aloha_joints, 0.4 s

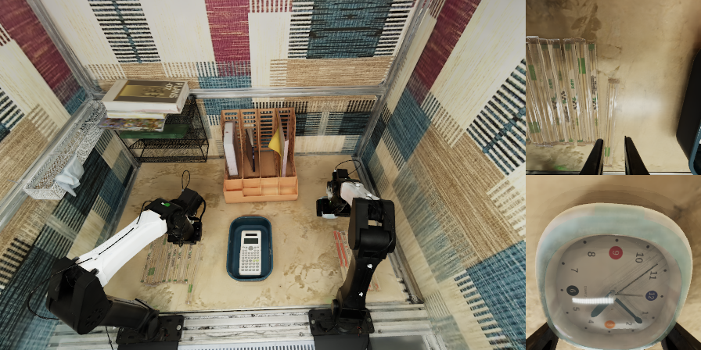R joints -7 113 76 -44 -1 -5, 387 -351 25, 14 1 -99, -5 -100 -1, 90. L joints -28 83 66 -64 -4 -27, 250 188 126, 14 1 -99, 0 -100 -1, 18. Camera -112 -59 915, 63 -1 -77, -3 -100 -1
[-0.495, 1.449, 1.145, -1.125, -0.077, -0.478, 0.20, -0.126, 1.966, 1.323, -0.776, -0.023, -0.079, 0.98]

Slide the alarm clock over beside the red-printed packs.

[-0.495, 1.449, 1.145, -1.125, -0.077, -0.478, 0.20, 0.003, 1.787, 1.106, -0.728, 0.051, 0.289, 0.86]
